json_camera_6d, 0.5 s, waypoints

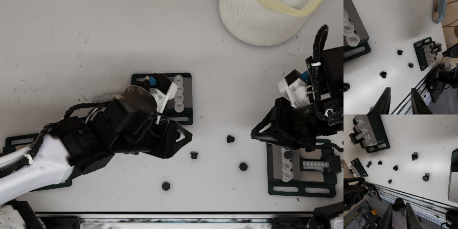R 173 39 759, -58 24 78, 78 44 44, 17. L 18 43 775, 71 3 71, 70 13 -70, 27. Camera 878, -1 -33 -94
{"right": {"position": [0.173, 0.039, 0.759], "rotation": [0.232, -0.867, 0.442, 0.783, 0.436, 0.444], "gripper": 0.017}, "left": {"position": [0.018, 0.043, 0.775], "rotation": [0.119, -0.990, -0.072, 0.697, 0.135, -0.704], "gripper": 0.027}}

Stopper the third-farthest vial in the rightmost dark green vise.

{"right": {"position": [0.237, 0.087, 0.790], "rotation": [0.280, -0.889, 0.362, 0.951, 0.308, 0.019], "gripper": 0.000}, "left": {"position": [0.038, 0.077, 0.827], "rotation": [0.075, -0.996, 0.044, 0.953, 0.058, -0.297], "gripper": 0.028}}
